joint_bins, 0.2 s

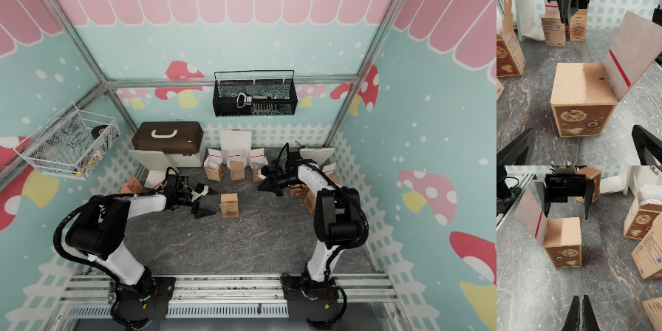R joints 4 107 79 -55 -59 -82, 348 -131 144, -2 86 -51, 100 1 -2, 2. L joints -13 103 48 2 68 49, 308 78 90, 2 -95 -32, -100 -4 4, 93. Camera -55 -76 795, 63 0 -77, 0 -100 0

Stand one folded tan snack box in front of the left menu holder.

128 128 128 128 128 128 5 119 136 121 159 119 110 255
